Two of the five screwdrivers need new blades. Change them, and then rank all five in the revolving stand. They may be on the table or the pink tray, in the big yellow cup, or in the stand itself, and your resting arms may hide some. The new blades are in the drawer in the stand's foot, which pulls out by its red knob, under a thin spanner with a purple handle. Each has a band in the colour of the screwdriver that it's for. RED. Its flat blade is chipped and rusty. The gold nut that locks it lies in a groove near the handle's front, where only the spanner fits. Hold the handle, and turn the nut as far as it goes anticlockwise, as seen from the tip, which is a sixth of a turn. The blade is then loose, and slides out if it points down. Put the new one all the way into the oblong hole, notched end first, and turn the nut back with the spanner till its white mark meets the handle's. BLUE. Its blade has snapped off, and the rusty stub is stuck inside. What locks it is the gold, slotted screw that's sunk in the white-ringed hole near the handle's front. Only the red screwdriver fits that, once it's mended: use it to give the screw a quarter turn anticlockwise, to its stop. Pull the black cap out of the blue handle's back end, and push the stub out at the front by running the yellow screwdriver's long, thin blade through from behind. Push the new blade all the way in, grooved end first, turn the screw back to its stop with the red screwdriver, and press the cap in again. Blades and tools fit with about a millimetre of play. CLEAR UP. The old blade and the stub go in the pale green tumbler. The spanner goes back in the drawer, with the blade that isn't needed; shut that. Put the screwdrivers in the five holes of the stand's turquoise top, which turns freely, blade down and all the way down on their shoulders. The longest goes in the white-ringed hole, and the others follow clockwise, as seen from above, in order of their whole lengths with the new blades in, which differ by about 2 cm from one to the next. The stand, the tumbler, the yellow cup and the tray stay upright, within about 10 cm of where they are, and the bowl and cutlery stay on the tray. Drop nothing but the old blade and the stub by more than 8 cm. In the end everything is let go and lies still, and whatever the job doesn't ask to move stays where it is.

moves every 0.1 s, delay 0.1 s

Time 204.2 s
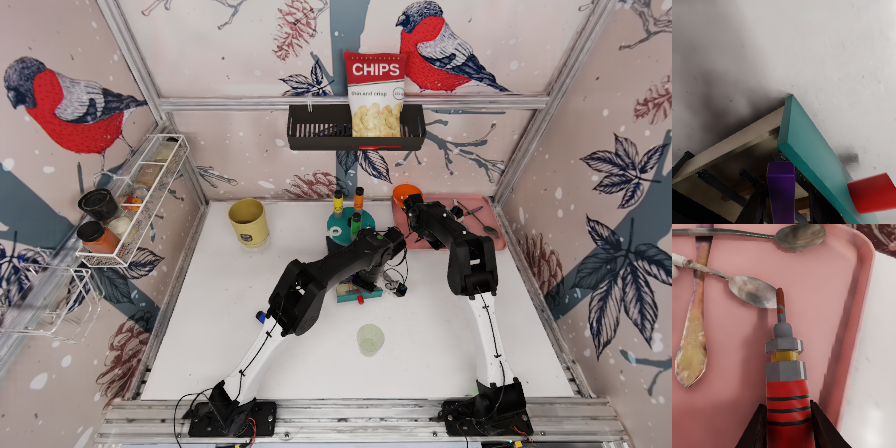C550 R597716416566572522539492408027 L521716371492598515456510411027

R502482508507500497490 L502495500
R500493506504500498490 L501495500
R499500504 L501496501
R499502502 L500496501
R499502501 L500498500
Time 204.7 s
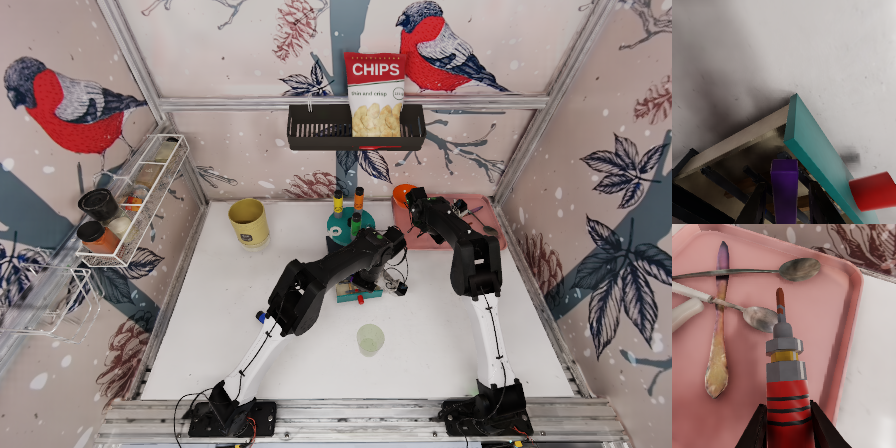C550 R598711418568569525539496408027 L522715371492598516457511410027

R499503501
R499503500
R499503500
R500503500
R500503500
R500503500
R499503500
R499503500
R500503500 L500500500500501500473
R500502500 L500500500500500500473
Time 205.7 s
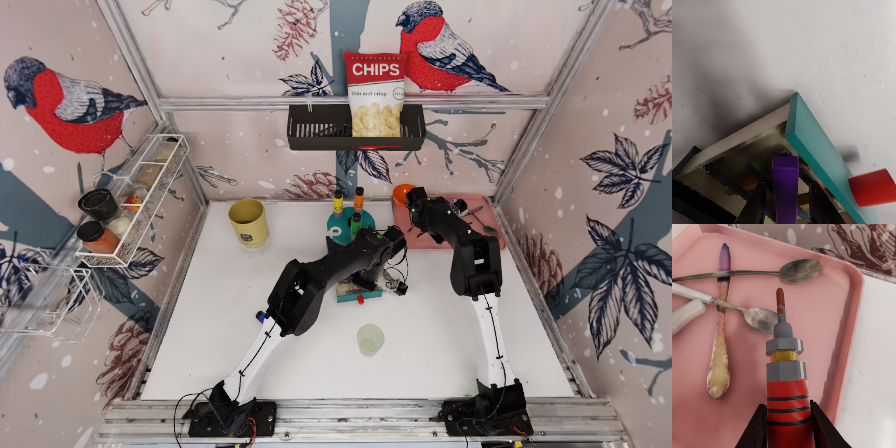C550 R598710418568569526539496408027 L522715371493598516457511410015

R500502500 L500500500500500500485
R499502500 L500500500500501500485
R500503499 L500500500500500500485
R500504499
R500504499
R500504499
R500503499
R500503499
R500503499
R500503499
R500503499
R499503499
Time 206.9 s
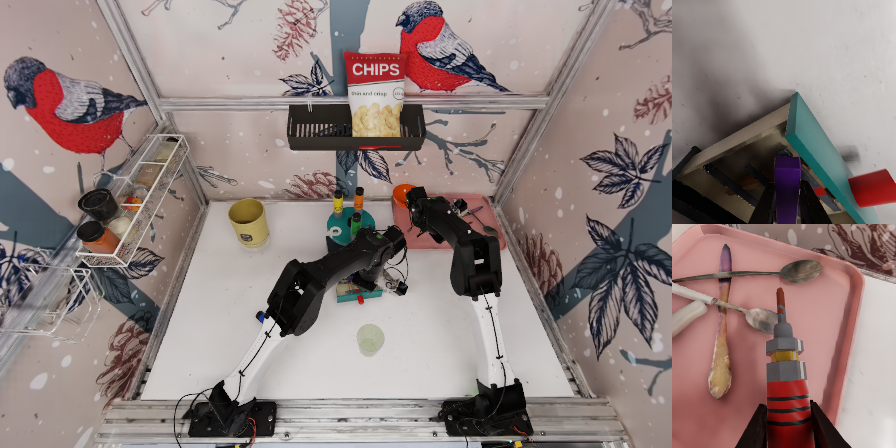C550 R598710418568569526539497408027 L522715371493598516457511410015

R500502499
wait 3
R500493487501494501490
R501485475501489501490
R500473469504485502490
R497449481512483505490
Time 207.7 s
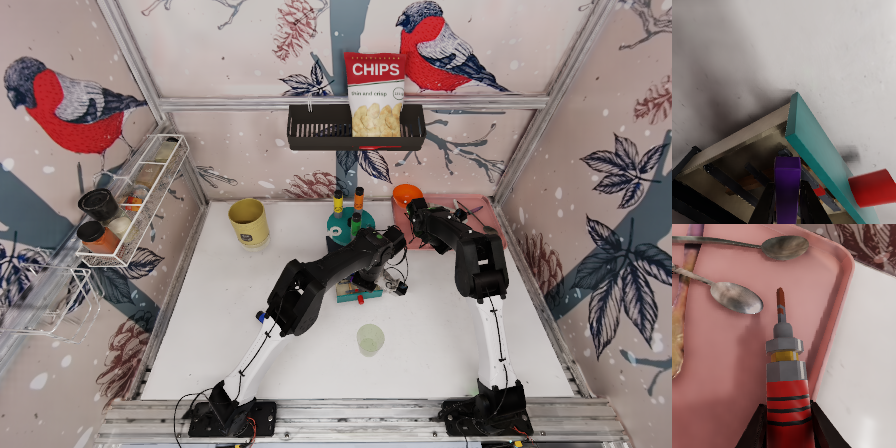C550 R599716407567570523545486412027 L522715371493598516457512410015

R495443487516482506490
R495450487514482506490
R495457484512481505490 L501497499
R495462480511480505490 L502494499500501500490
R495465483510481505490 L502492499
